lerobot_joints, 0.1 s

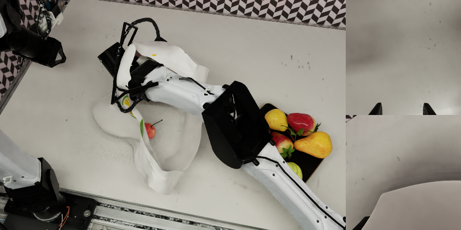R joints 59 157 136 -29 41 67, 425 185 32, 81 5 -59, -22 -90 -39, 61. L joints 23 87 63 -40 15 30, 346 403 120, 48 -9 -87, -19 -98 0, 39. Camera -129 -12 690, 53 11 -84, 20 -98 -1
{"right_j1.pos": 58.5, "right_j2.pos": 156.9, "right_j3.pos": 135.9, "right_j4.pos": -28.8, "right_j5.pos": 40.8, "right_j6.pos": 66.9, "right_grip.pos": 67, "left_j1.pos": 23.4, "left_j2.pos": 87.4, "left_j3.pos": 63.3, "left_j4.pos": -40.3, "left_j5.pos": 15.3, "left_j6.pos": 29.9, "left_grip.pos": 43}

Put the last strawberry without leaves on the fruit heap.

{"right_j1.pos": 58.6, "right_j2.pos": 157.1, "right_j3.pos": 136.5, "right_j4.pos": -29.0, "right_j5.pos": 40.4, "right_j6.pos": 66.7, "right_grip.pos": 55, "left_j1.pos": 23.4, "left_j2.pos": 87.4, "left_j3.pos": 63.3, "left_j4.pos": -40.3, "left_j5.pos": 15.3, "left_j6.pos": 29.9, "left_grip.pos": 44}
